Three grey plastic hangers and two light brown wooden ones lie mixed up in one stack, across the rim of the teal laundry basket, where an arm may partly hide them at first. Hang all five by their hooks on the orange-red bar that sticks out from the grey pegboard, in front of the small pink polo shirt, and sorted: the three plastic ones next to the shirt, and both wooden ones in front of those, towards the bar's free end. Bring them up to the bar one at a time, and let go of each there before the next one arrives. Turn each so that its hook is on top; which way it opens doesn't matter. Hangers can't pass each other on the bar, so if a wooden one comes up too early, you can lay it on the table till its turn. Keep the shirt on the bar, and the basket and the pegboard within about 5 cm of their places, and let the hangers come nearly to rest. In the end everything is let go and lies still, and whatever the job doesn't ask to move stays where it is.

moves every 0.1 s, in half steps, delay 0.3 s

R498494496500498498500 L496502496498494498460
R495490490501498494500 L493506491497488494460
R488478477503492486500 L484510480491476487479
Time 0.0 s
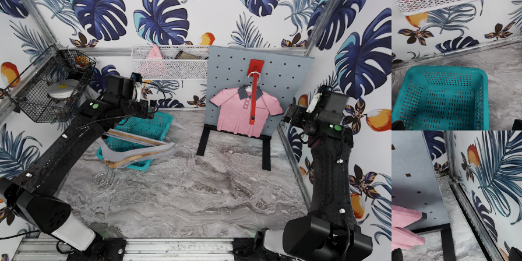C551 R603618363532555577591505459093 L449619380508559580598511482093

R481464462504490480500 L476512474489466483500
R469444447509484471500 L469514463486454477500
R459428438511478463500 L466514455484446472500
R446428429512472457500 L460512448483438470500
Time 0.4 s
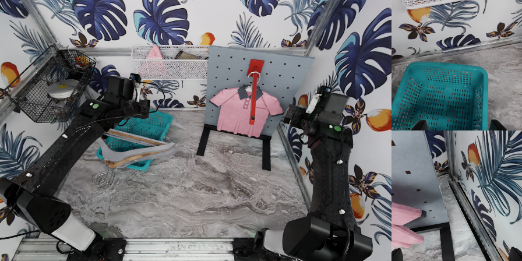C551 R603619362532555577592502460093 L448620379506561579599507487053

R438430428512468453500 L457506446483434470500
R424436425513464447500 L455502446483432468500
R414438424513460445500 L454508448483432468500
R407444421515456441500 L454522448479432470500
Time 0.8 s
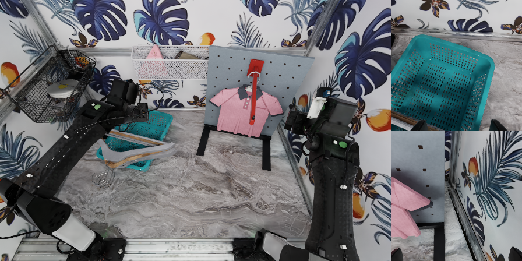C551 R597609352533546583594489469093 L444625374496569573599495510053

R405446419517454439500 L454530448476432472500
R401458419519452439500 L455528446476432472500
R399462419521450440500 L455526444476432472500
R403468419523450442500 L453524444476432472500
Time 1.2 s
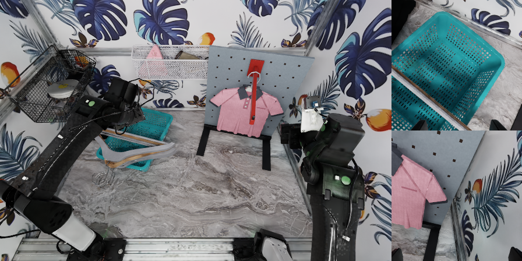C551 R584601339525532591593465486093 L440625367488576564590481539053

R407472419527450444500 L453524444476432472500
R416480426527454448500 L457526442474436472500
R420486429526454452500 L461526442474438472500
R433486436528460458500 L466522449478446476500
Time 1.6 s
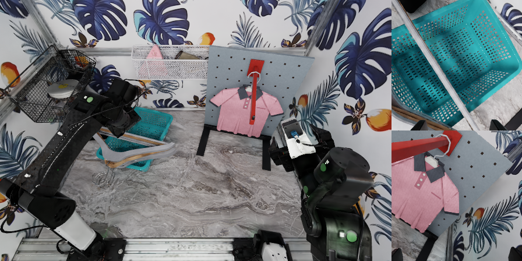C551 R570595326510518598583444502093 L436628361482583553573475563053

R445486441527466464500 L472520453480452478500
R460488456522474474500 L479516462483464484500
R467488467518480480500 L485512469485472489500
R480486480513488487500 L488508477488482495500
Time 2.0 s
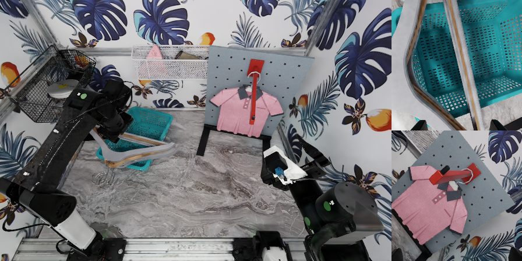C551 R557594313487505599564424512093 L429631354482591538545474585053

R487488487511492493500 L490504481492488497500
R491488491508494497500 L491502487494492499500
R495488491508496499500 L489502489494494501500
R495486491508498499500 L489502489494496501500
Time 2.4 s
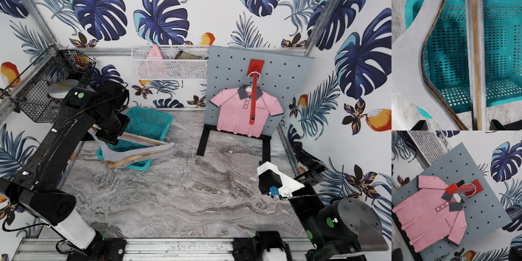C551 R553594309478501598555418513093 L428632352484593532533475591053

R497488492508498499500 L489502489494496501500
R497488494506498501500 L491500491496496502500
R498492496 L495500493
R498496498 L498500496
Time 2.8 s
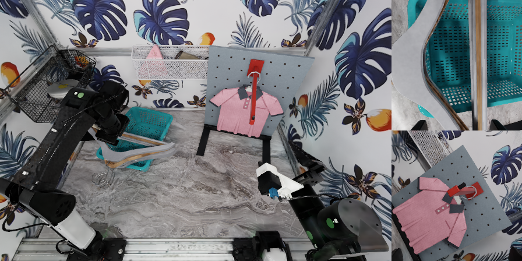C551 R552594308477500597554417513093 L428633351484594531531475592053

hold
hold
hold
hold
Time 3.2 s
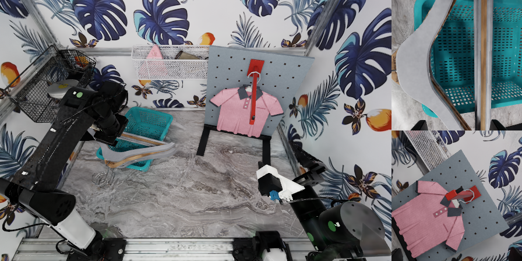C551 R551593308476498597554417512093 L427633350483594529530477593053

L505510514
L509520529500500502500
L517540552498498502500
L524552570
L529558581500496502500
L529558585
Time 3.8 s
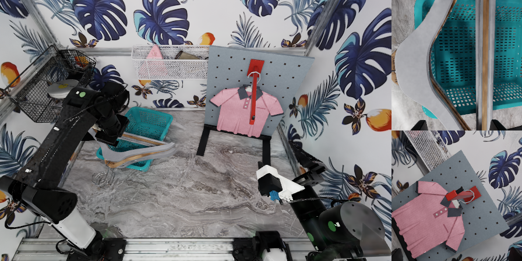C551 R551593308475498597554417512093 L428635351482595527530479593053

L524550570
L517546552504498500500
L511542533
L508546525
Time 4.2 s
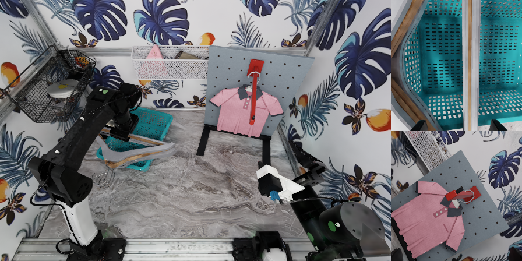C551 R551593308476498597554417512093 L432646363481595523528483594053

L504548518
L505544516
L505526514
L503514510
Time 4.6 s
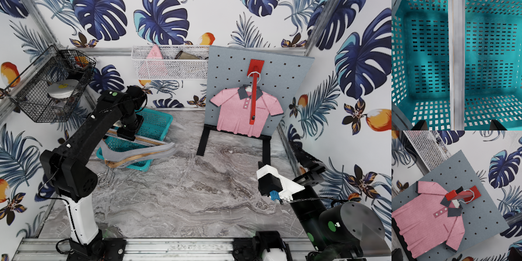C551 R551593308476498597554417512093 L433652367481595523528482594053

L503504506
L502504504
hold
L500504500
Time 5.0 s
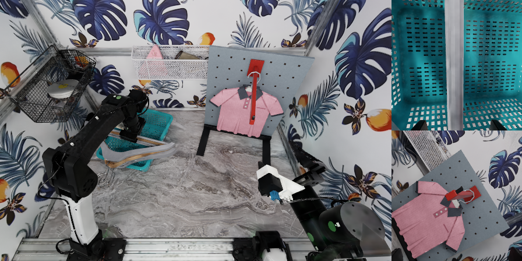C551 R551593308476498597554417512093 L434657369481595524528482594053

hold
hold
hold
L500496500
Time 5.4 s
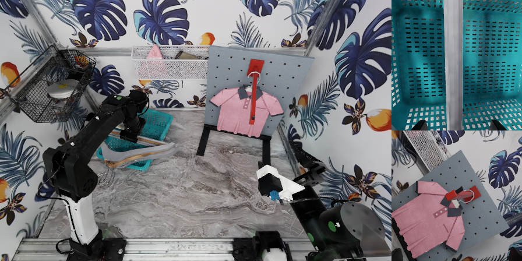C551 R551593308476498597554417512093 L433657369481595524528482594053

L500496498
L500496498
L500496498
L500496498
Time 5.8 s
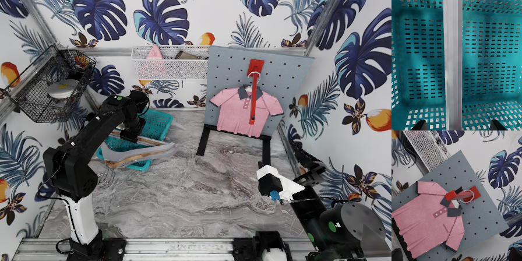C551 R551593308476497597554417512093 L433658370480595524527482594053

L500496498
L500496498
L500494500
L500494500
L500494500
L500494500
L500496500
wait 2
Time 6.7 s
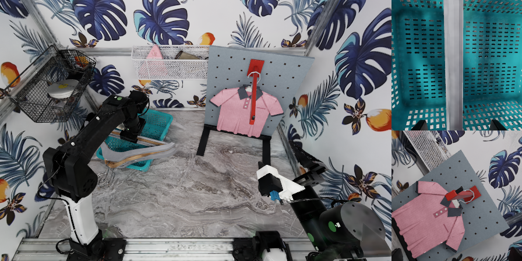C551 R551593308476498597554417512093 L433658369480595524527482594053

hold
hold
L500500500500500500460
L500500500500500500460
L500500500500500500465
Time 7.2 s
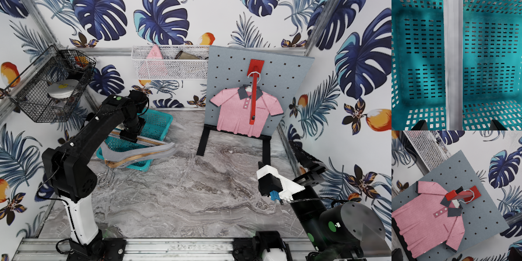C551 R551593308476498597554417512093 L433657369481595525527481594053

L500502500500500500485
L502500500500500500492
L502500500500500500492
L500500500500500500492
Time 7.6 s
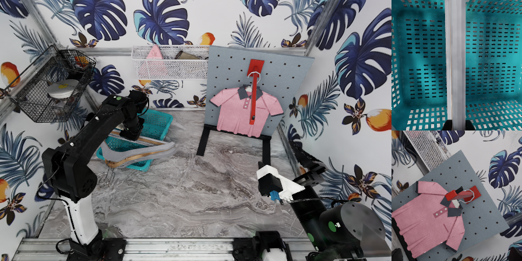C551 R551593308476498597554417512093 L433657369480595524527482594009

L496482482490500503492
L489464461479500508492
L506434476487518507492
L523426492495534508492
L544448478497560516492
L556468459494580524492
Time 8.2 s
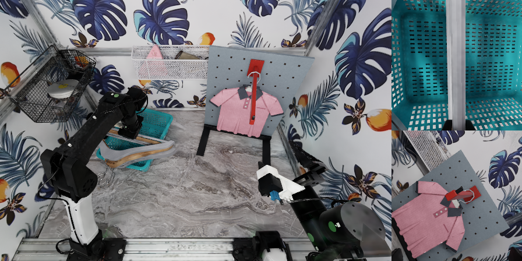C551 R551593308476498597554417512093 L433653368480595524527482594009

L561482443495594534492
L559468445503598536492
L554454457515600539492
L551454466520598542492
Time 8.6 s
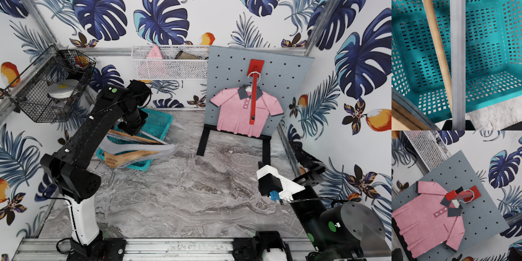C551 R551593308476498597554417512093 L441643364483594530553483583009

L548460474522596548492
L548462480524594550492
L550460484527592555492
L548458484531590557492
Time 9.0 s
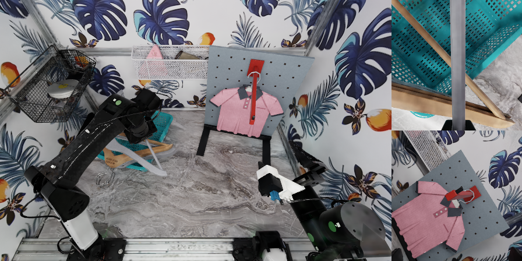C551 R551593308476498597554417512093 L451637353486590541589493546009

L547452486535586561492
L549446486539582562492
L553442489542578564492
L557442489544576564492
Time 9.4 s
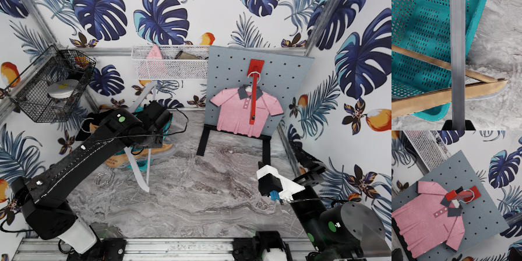C551 R551593308476498597554417512093 L460634346489582555599514499009

L569442490549574563492
L579444489551572561492
L597452489555572557492
L614458488557572553492
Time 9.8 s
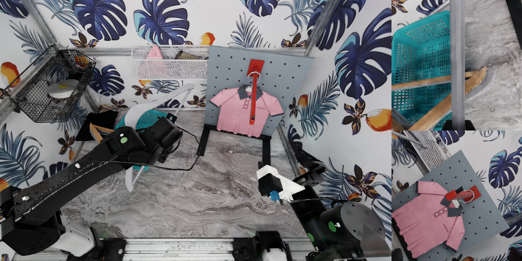C551 R551593308476498597554417512093 L469629340494569572582545463009

L634468488562572546492
L652472485565574538492
L662482482572574527492
L669484477577576517492
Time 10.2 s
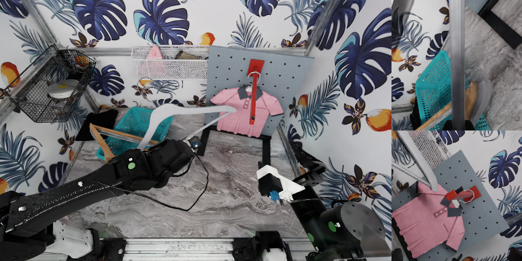C551 R551593308476498597554417512093 L483628334508553584544574449009

L650526481565564516492
L638566482552554521492
L633554490537536513492
L631518496524524502492
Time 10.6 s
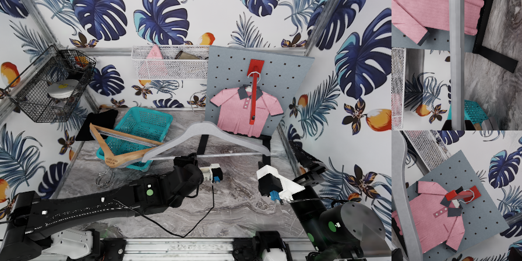C551 R551593308476498597554417512093 L502635329532535588506592461009

L612466502516514483492
L596436505512508473492
L562442504508506475492
L542464502506504480492
